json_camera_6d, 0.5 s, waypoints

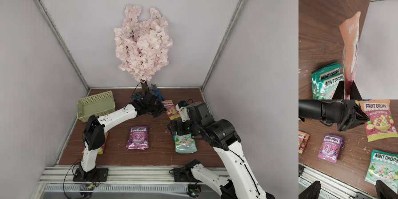R 137 130 610, -36 13 92, 93 -7 37, 84. L 109 75 829, 73 17 66, 56 -69 -45, 10. Camera 871, -2 -65 -76
{"right": {"position": [0.137, 0.130, 0.610], "rotation": [-0.114, -0.989, 0.096, 0.925, -0.070, 0.372], "gripper": 0.084}, "left": {"position": [0.109, 0.075, 0.829], "rotation": [-0.386, -0.700, 0.601, 0.564, -0.695, -0.446], "gripper": 0.010}}

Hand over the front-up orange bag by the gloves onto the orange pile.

{"right": {"position": [0.064, 0.105, 0.664], "rotation": [0.140, -0.920, 0.367, 0.591, 0.375, 0.714], "gripper": 0.086}, "left": {"position": [-0.022, 0.112, 0.755], "rotation": [0.182, -0.782, 0.596, 0.551, -0.421, -0.720], "gripper": 0.000}}
